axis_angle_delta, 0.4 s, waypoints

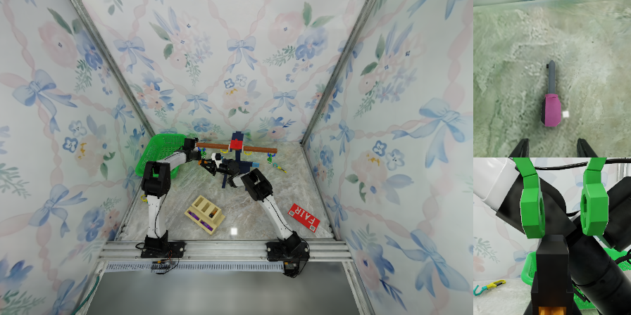R 424 146 166, 11 95 29, 99 -11 -1, 21. L 579 221 54, 64 -8 -76, -12 -99 0, 39. Camera -121 -56 898, 63 0 -78, 0 -100 0

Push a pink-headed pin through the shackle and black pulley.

right position: 0.5 0.0 -0.9; rotation: -0.49 0.87 0.07 2.4; gripper: 1.0
left position: -0.2 0.1 -0.1; rotation: -0.26 0.50 0.83 0.3; gripper: 4.0
